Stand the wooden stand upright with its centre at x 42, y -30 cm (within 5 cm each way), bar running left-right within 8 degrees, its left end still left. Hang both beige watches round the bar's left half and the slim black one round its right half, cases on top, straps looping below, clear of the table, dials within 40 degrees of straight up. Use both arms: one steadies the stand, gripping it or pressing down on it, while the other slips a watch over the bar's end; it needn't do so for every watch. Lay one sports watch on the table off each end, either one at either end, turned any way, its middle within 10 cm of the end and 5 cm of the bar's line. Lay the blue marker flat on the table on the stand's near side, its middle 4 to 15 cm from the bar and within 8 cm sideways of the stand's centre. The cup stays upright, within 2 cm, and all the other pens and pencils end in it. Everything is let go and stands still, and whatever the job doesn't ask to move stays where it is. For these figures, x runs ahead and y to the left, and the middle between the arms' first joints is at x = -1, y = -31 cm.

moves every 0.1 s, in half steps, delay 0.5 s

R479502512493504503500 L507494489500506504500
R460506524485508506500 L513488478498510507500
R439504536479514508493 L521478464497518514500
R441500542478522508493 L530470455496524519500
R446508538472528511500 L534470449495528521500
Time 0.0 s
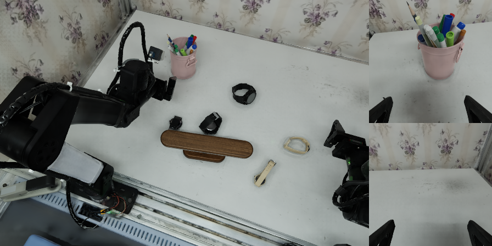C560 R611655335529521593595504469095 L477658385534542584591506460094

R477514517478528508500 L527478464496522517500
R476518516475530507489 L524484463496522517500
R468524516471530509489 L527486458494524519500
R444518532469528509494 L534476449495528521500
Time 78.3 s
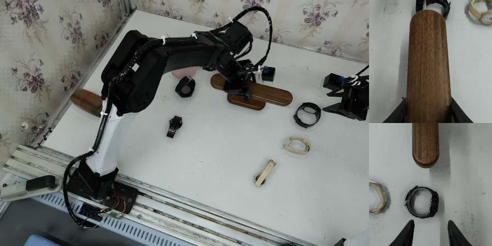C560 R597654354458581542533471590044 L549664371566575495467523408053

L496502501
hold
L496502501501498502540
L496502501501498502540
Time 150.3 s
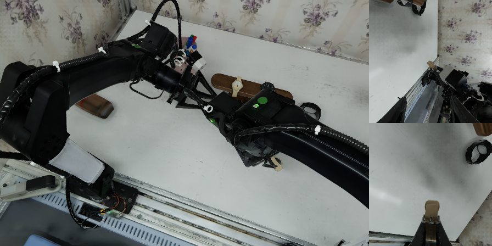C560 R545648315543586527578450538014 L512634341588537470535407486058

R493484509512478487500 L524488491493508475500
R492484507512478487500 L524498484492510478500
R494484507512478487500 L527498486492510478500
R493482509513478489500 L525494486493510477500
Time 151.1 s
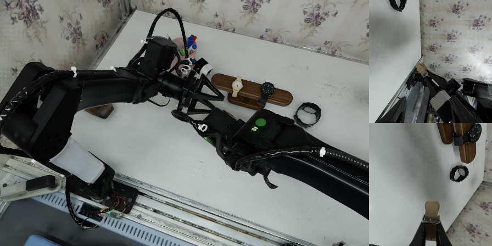C560 R544645316543578546558437552014 L518634338592514465514401498058

R495490504507494495500 L504506488503506497500
R497490503507496495500 L503510490
R499492503505496496500 L503512490
R501494502 L500510494
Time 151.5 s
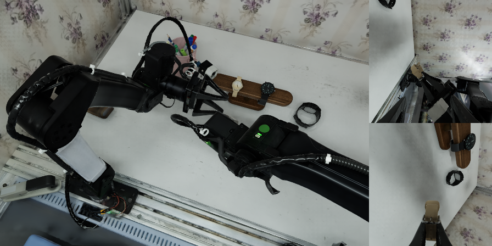C560 R544644316542575551553434554014 L521632338593506463507400501058

L500506496
hold
hold
hold
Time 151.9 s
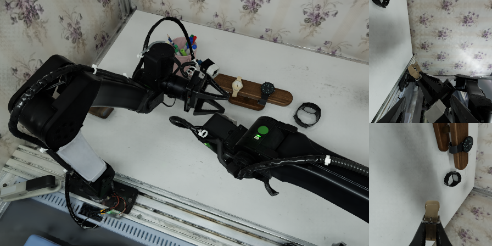C560 R544643316542574553550433554014 L521632337592505461505400500058

hold
R494496500507486495500 L504500499498500494500
R490492502514472491500 L509500496495500491500
R485486506519460488500 L507500497495500491500
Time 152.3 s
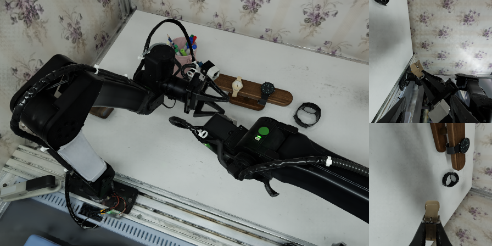C560 R544642317543573554550432553014 L521633337592505461505400500058

R482480513524456489500 L504488500497500493500
R478478521528454489500 L501478504502498493500
R474478523528452489500 L501482504
R471478524528452489500 L501490504
R464474524531450491500 L501492504
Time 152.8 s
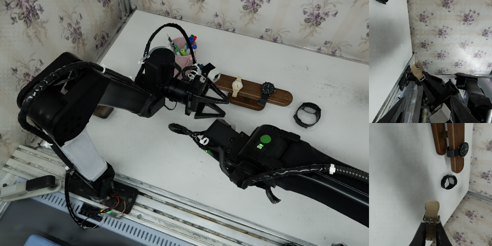C560 R544642315538568563539427556014 L522635336591502460504400503058

R462472525532450494500 L501494504
R460470524533450496500 L501496502
R458466524532450501500
R453466524534448504500
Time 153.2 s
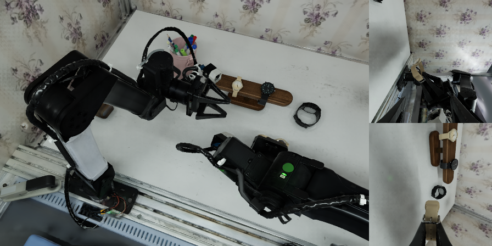C560 R543641316525558577520419555014 L522634336591501460501400502058

R452466525533446507500
R453464524534444511500
R451460523535442513500
R447456518535440514500
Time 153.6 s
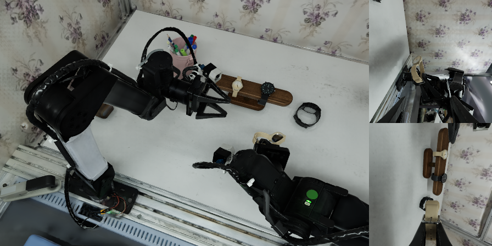C560 R541640316508546588503411546014 L522633336591500460501400503058

R444452515536438516500
R442448511537438518500
R445448508537436520500
R446446503538434522500
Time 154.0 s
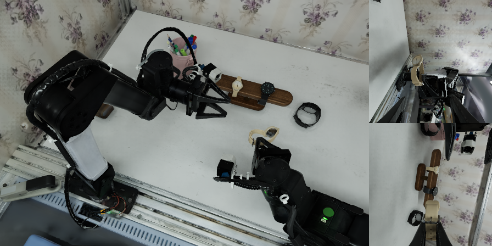C560 R540641318490537592494407537014 L522633336591500460501400503058

R446444499539434524500
R445446495539432524500
R447444490536440521500
R455442487533448520500
